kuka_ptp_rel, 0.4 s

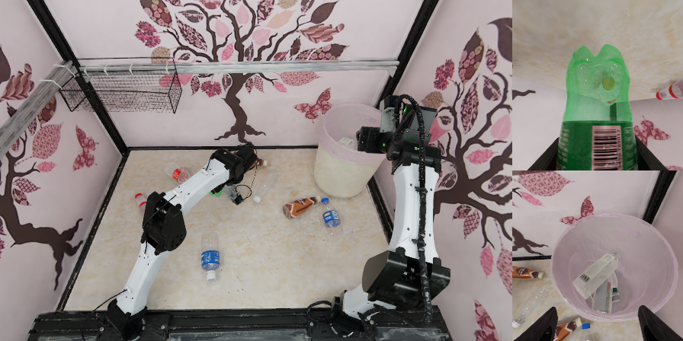R joints -20 88 100 -45 -18 -8, 425 -407 381, 85 1 -52, -2 -100 -5, 74. L joints -38 138 132 -76 -43 97, 459 96 145, 49 50 -72, -74 68 -3, 57. Camera -115 -58 887, 63 -1 -77, -2 -100 -1

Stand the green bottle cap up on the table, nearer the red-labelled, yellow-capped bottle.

R: GRIP(74.2)
L: PTP_REL {A1 -0.02, A2 -0.32, A3 -5.44, A4 5.15, A5 -0.02, A6 0.30}
L: GRIP(43.6)
